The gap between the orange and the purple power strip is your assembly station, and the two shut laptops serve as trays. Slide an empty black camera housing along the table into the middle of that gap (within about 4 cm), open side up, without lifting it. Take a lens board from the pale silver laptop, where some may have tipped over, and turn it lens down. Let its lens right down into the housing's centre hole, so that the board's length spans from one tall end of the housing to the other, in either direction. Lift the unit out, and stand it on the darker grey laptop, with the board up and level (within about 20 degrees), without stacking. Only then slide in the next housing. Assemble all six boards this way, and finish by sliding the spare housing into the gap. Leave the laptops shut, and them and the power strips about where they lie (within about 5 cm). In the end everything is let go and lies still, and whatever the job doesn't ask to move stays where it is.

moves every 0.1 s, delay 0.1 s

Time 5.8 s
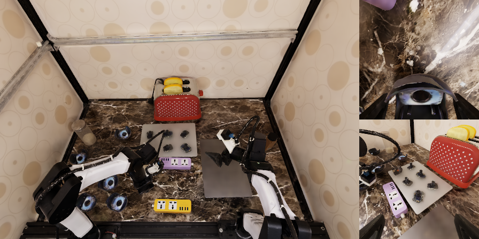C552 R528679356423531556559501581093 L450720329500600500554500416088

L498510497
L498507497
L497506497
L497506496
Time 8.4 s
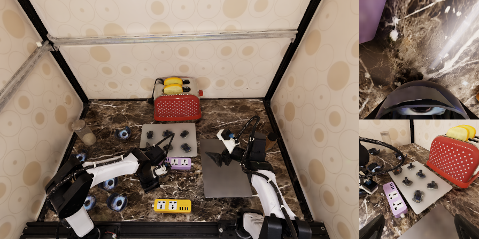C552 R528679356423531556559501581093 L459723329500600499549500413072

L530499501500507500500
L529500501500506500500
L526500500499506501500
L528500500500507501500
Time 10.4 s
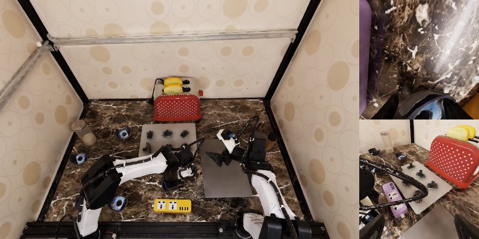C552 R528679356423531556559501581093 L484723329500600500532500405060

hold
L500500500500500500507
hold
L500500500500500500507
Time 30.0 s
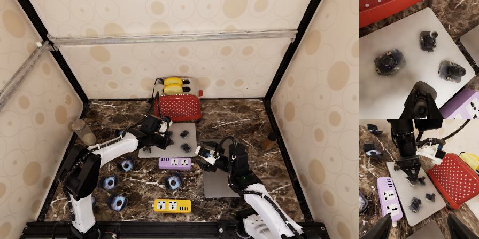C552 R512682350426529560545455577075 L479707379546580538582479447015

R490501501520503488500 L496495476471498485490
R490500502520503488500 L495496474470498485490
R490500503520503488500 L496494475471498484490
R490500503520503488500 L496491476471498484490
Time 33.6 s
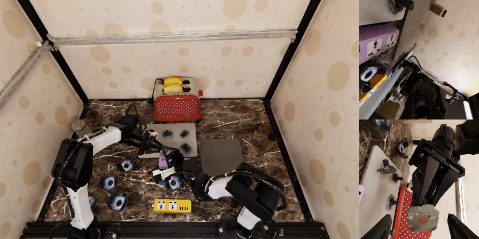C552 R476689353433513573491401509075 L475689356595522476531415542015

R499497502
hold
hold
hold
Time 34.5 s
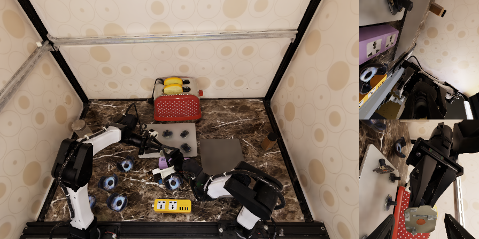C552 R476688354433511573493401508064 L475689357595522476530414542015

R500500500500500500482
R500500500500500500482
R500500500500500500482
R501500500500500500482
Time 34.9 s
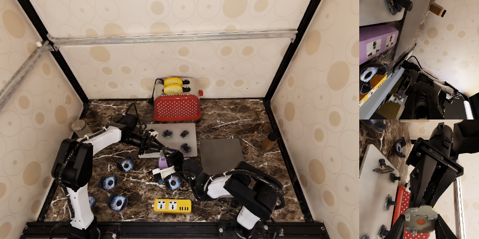C552 R476688354433511573493401508038 L475689357595522476530414542015

R501501500500500500482
R501501500500500500491
R501501500500500500491
R500501500499500500491
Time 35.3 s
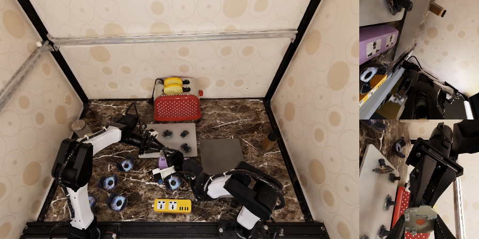C552 R476688354433511573493401508036 L475689357595522476530414542015

hold
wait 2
R501501500 L500501500500500500540
R501501499 L499501500500500500540
L493501503500500500540
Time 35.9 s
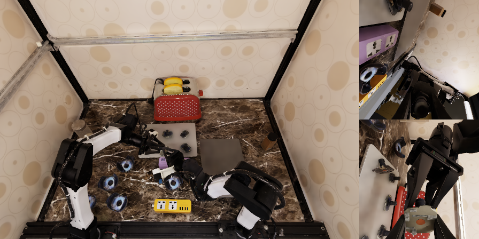C552 R476688354433511573493401508036 L475689357595522476530414542040

L487500506500500501540
R502501497 L476501509502502502533
R503501495498501499490 L468505508502504504514
R506503491495502496490 L467511499505507508500
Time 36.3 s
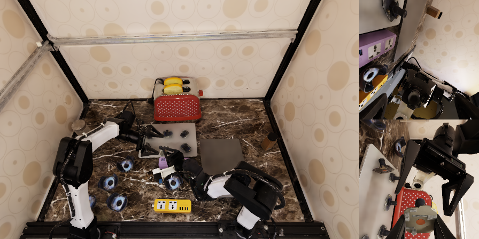C552 R476688354433511573493401508036 L471686362595523478530412537092

R509504488491503494490 L468515488507511511500
R509507485486504491490 L474515479509514513500
R509514485481506488490 L477516479512516515500
R508520486477507484490 L477518479513516516500
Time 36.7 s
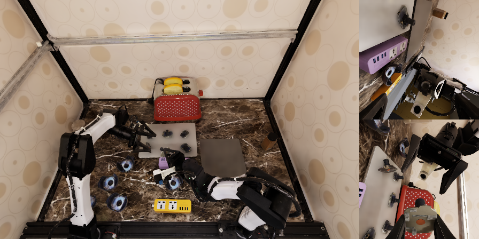C552 R477687351434519573489402516036 L462688363591534475539411523092

R509522487475508483490 L477519482514516516500
R511524485474509482490 L476518484515516516500
R514527484474509481490 L475514486517516516500
R515527482474508480490 L475511487518516516500
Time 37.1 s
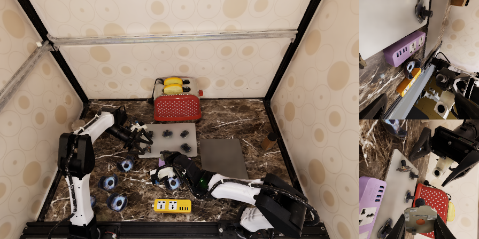C552 R477689348441542569480410538036 L456694360581550468553416503092

R517525481475508481490 L474507488519516516500
R516524480475508481490 L474507487520516516500
R516526479474508480490 L474510487519516516500
R516527479474508479490 L474513488519516516500
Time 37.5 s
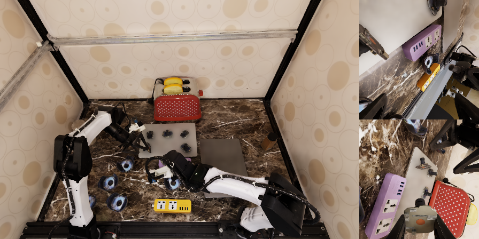C552 R478692344453564561472424559036 L450696358568566469563425479092

R517526477473507480490 L474513490519516516500
R517524475473506480490 L474513490520516516500
R517523473473505481490 L475512491520516517500
R517522473473505481490 L476512492521516517500
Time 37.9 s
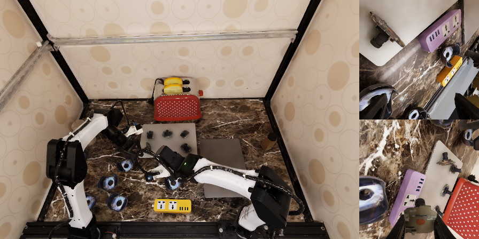C552 R480696341467581549467442574036 L443699355556579473568438460092

R518521473473506481490 L476512494521516516500
R518519473472506481490 L477513494521516516500
R519517472472506481490 L477512495521516516500
R520515474474505482490 L478511496520516516500
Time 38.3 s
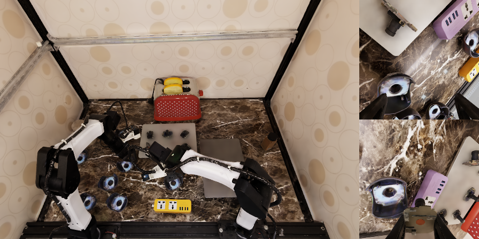C552 R480700336483595527465468588036 L435703352539591484568460438092

R520513474477505484490 L480510498519515515500
R519511476480503486490 L484508500516512512500
R516508480484502489490 L486507500513510511500
R514505484487501490490 L489506501512509509500
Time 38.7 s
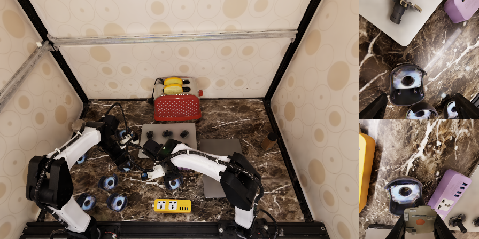C552 R482703332494599510467488594036 L430705350526596495563479425092

R513504486490501492490 L490506499511508509500
R511504487491501492490 L491505498510508508500
R511504488492500493490 L491504499509507507500
R510503490493500494490 L492503499509507507500
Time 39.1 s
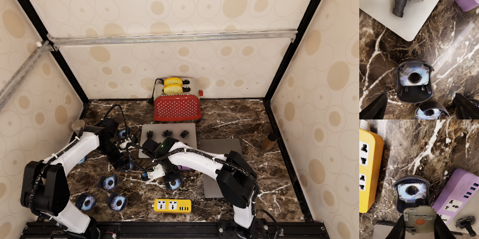C552 R483704331498600504469495595036 L427707350520598502558490419092

R510503491494499495490 L494503499507505505500
R509502492495499495490 L497502499505503504500
R509502492495499495490 L499501500503502503500
R508502493496499496490 L499502499502501502500
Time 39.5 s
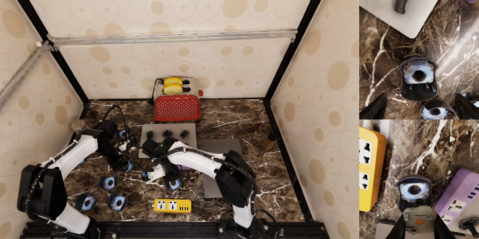C552 R484704330499600502469498595036 L425707350517598507555496417092

R505501495497499497490 L500502497
R503501497 L500502497
R502501499 L500501497
hold
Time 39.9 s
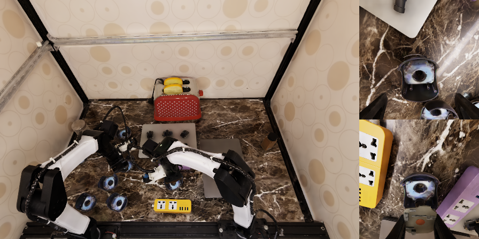C552 R485705328502600499469502595036 L425708350516598507554498416092

hold
hold
hold
hold
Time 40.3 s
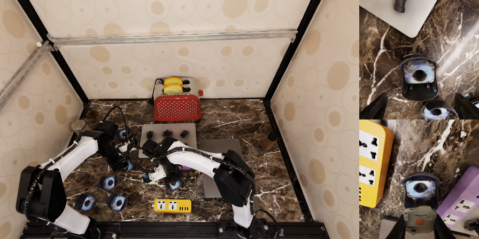C552 R486705328503600499468502595036 L425707350515599508554499416092

R499506500501498502490
R499511501502496503490
R499515500502494504490
R498512501502494504490
R496505502502496505490
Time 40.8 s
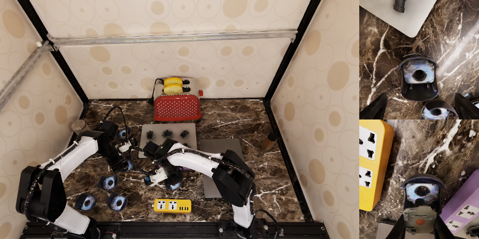C552 R486709328503600498465503594036 L425707350515599508554499416092

R495503503503497505490
R497504502502499504490
R498506501502499503490
R498504501502500503490
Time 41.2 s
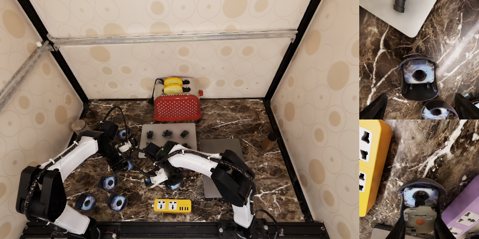C552 R486711328501600499462501593036 L425707350515599508554499416092

R498504501
R499502500
hold
hold
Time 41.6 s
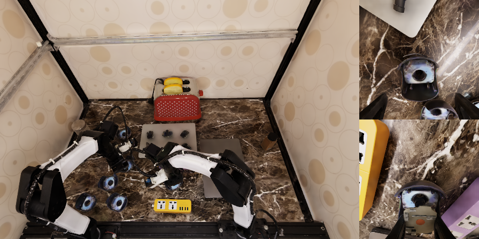C552 R485713329500600500462500593036 L425707350515599508554499416092

hold
hold
R499498500
R499496501
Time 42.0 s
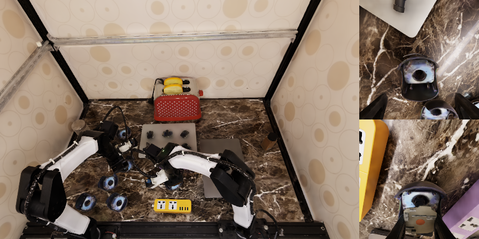C552 R486713328500600500462500593036 L425707350515599508554499416092

R498496501
R499496500
hold
hold
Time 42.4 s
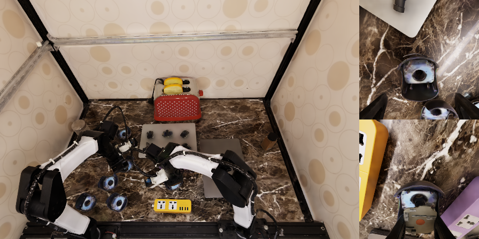C552 R485712329498600501462498593036 L425707350515599508554499416092

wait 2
R502503500
R503506500
R502507500
R501506500
R499506502
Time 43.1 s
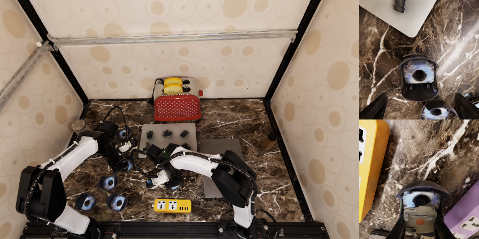C552 R486714328499600500462499593036 L425707350515599508554499416092

R499508502
R499509502
R499509501
R499509501
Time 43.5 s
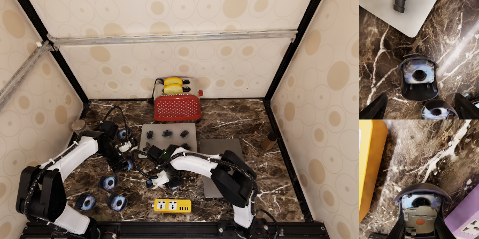C552 R486715328498600501462498593036 L425707350515599508554499416092

R499509501
R500508501
R500507501
R500506501
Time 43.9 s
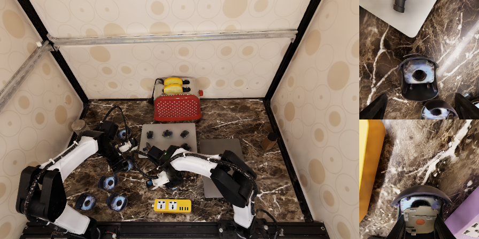C552 R486716328497600501462498593036 L425707350515599508554499416092

R500506501
R500506501
R500506501
R501505500
R501505500
R501504500
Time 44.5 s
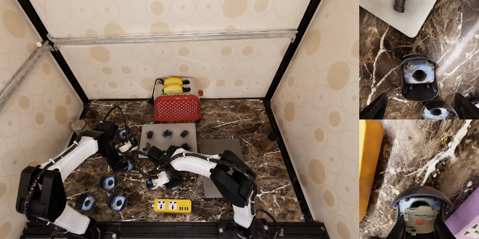C552 R486717328498600501462498593036 L425707350515599508554499416092

R501503500
R500502500
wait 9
R500500500500500500540
R501500500499500500540
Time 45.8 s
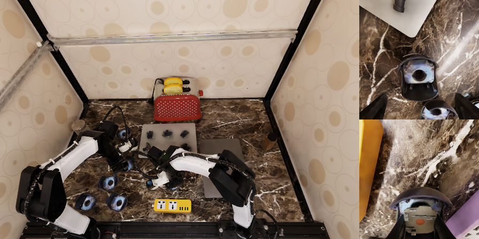C552 R486718328498600501462499593043 L425707350515599508554499416092

R500498500500500500539
R499492501501500501516
R498491500501499502508
R498491500
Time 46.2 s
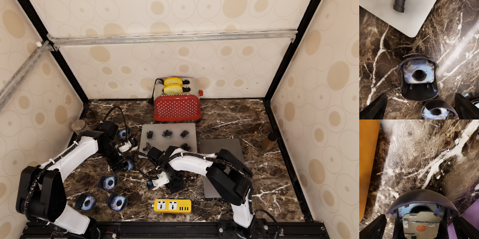C552 R486719328500600500463500593090 L425707350515599508554499416092

R498495500501501501500
R497498500500502501500
R497498500
R497501501
R496504501
R495506501
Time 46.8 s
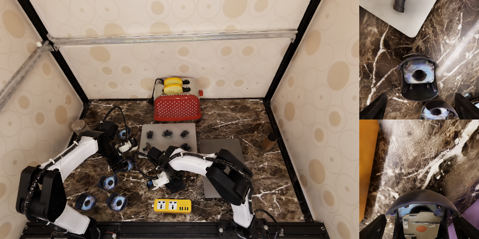C552 R486720328500600500463500593090 L425707350515599508554499416092

R495507500
R496506500
R498504499
R499502499
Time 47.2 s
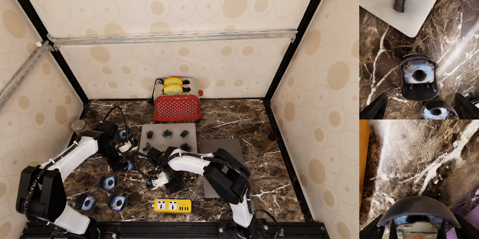C552 R485722329500600500463500593090 L425707350515599508554499416092

R500502498
R501501498
R500501498
R501501498
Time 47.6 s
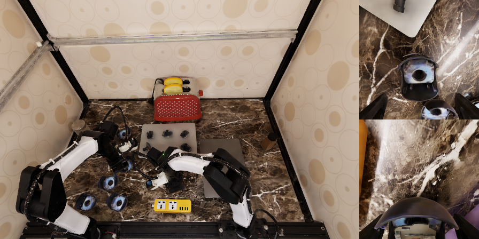C552 R485722329499600500464499593090 L425707350515599508554499416092

R501501498
hold
hold
hold
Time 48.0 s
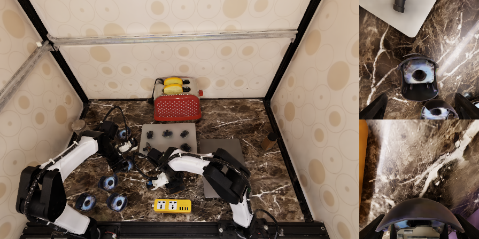C552 R485722329500600500464500593090 L425707350515599508554499416092

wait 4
R499499500500500500491 L500503501500500500494
R499499500500500500491 L501507501500499500494
R499499501500500500482 L501515502500497500500
R499499501500500500482 L502522504500496500500
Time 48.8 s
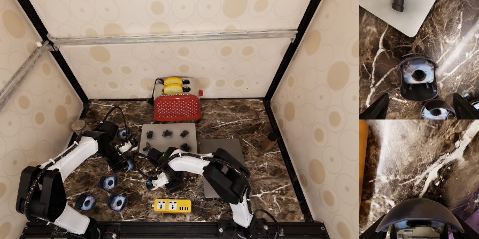C552 R485722329499600500465500593079 L425708349515599508554498416087

R499500500500500500482 L503528507501495500500
R499500500500500500482 L503532509501495501500
R499494501500500500491 L503531509501496501500
R499488501500500500491 L501528510501497501500
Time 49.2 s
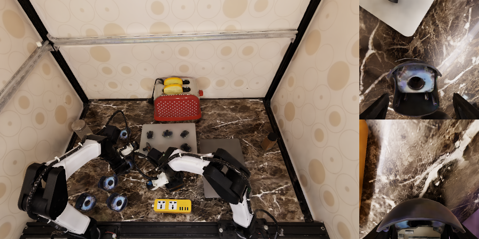C552 R485722329499600499465500594072 L426715349515599507557497418087

R502475503500501500491 L500520510
R506464505501503500490 L499516509
R517461510501504500490 L499512507
R527459515501505501490 L498510505
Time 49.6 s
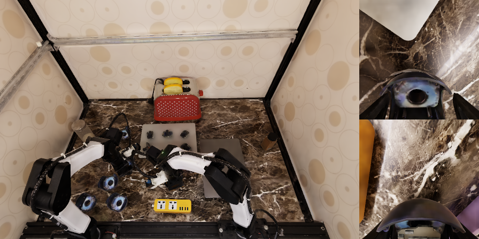C552 R485718329500600499465501594072 L427720350515598508558498419087

R528466515501505500490 L498509503
R532474517501503500490 L498508502
R533481518501502500490 L498508502
R538484521501501500490 L498508502
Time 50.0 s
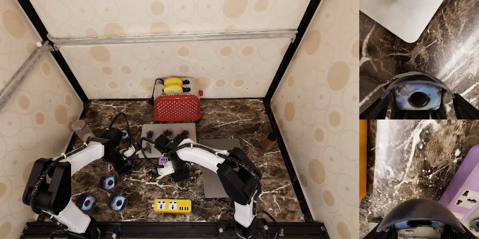C552 R494710335500600499473501596072 L427720351516598509558498419087

R530488514 L498507502
R531491512500500499490 L498504501
R533494513500499499490 L498501501
R539494517500500499490
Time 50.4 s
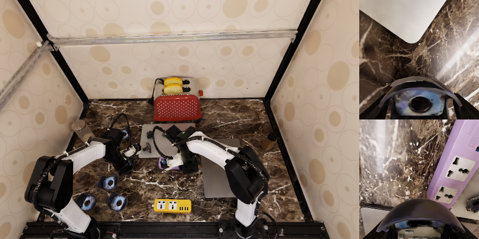C552 R502707342499600500478500598072 L426722351515599509559498419087

R532493513
R530494512501499500490
R531495513501499500490
R537496517501500500490
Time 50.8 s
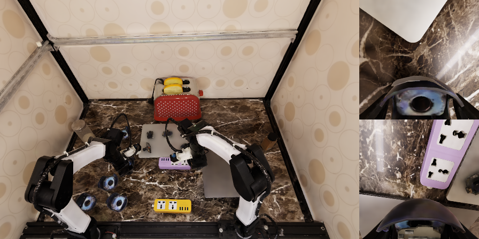C552 R512707348500600499482501598072 L426722351514599509559499419087

R530495514
R528496514501499500490
R529496515501499500490
R535496520501500500490
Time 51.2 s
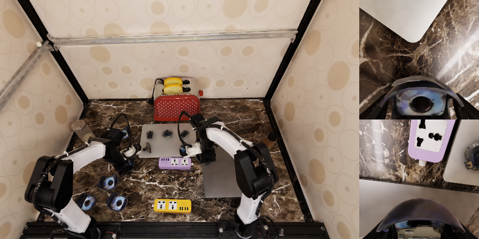C552 R523707354500600499487501599072 L426722351514599509559499419087

R528496517
R526498518501499500490
R527502519500499499490
R534504522500500499490
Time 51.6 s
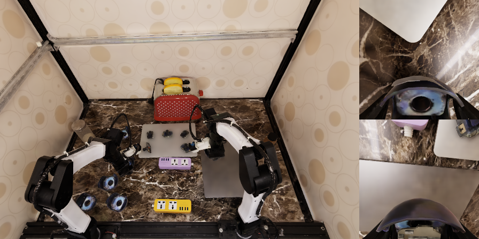C552 R533706359499600500491500600072 L426722351514599509559499419087

R527502518
R526503518500499500490
R527504521501499500490
R533507524501500500490
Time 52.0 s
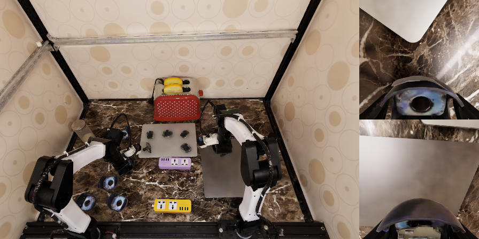C552 R543708365499600500495500600072 L426722351514599509559499419087

R527506518
R522507517501499499490
R518507516501498499490
R519509517501499499490
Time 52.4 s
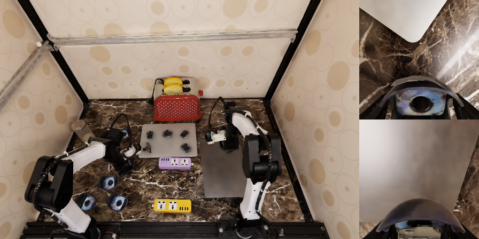C552 R552711370499600499499501600072 L426722351514599509559499419087

R520509515
R514505510
R508505508
R506506507501498500490
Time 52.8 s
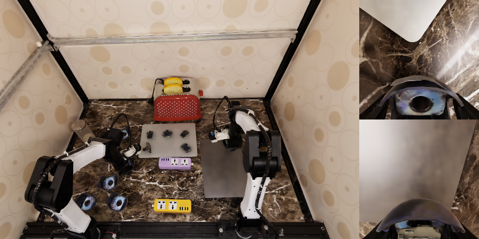C552 R557714374499600499500501600072 L426722351514599509559499419087

R506508507
R506510506
R505508506
R503508505
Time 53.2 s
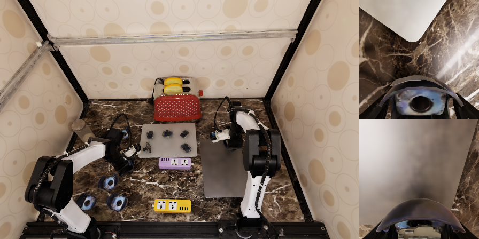C552 R558716375499600499499501600072 L426722351514599509559499419087

R503510503
R502509501
R502507500
R502506498
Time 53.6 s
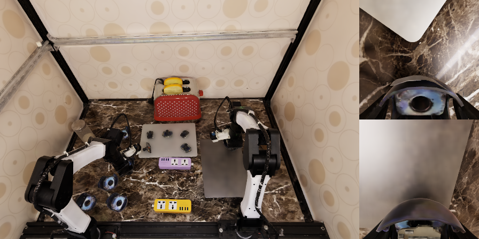C552 R559717377499600501499499600072 L426722351514599509559499419087

R502506497
R502506497
R502506497
R501505497
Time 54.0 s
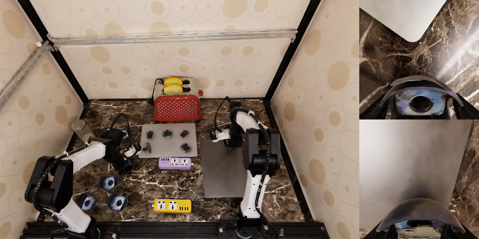C552 R559718377499600501499499600072 L426722351514599509559499419087

R500503497
hold
hold
hold
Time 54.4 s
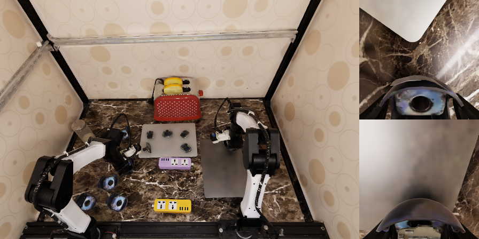C552 R559719376499600500498500600072 L426722351514599509559499419087

hold
R500499500501501500516 L500500500500500500495
R500498500500501500516 L500500500500500500495
R500491500500501500512 L500500500500500500491
R500484501 L500500500500500500491
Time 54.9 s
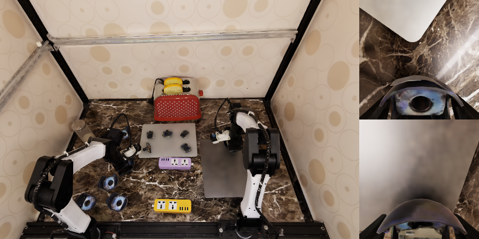C552 R559719376499600499498501600086 L426722351514599509559499419083

R498471500501502502500 L500500500500500500491
R496460500503503504500 L500500500500500500491
R491456495504505509500 L502500499500501500491
R488455491506507513500 L505499497500501500491
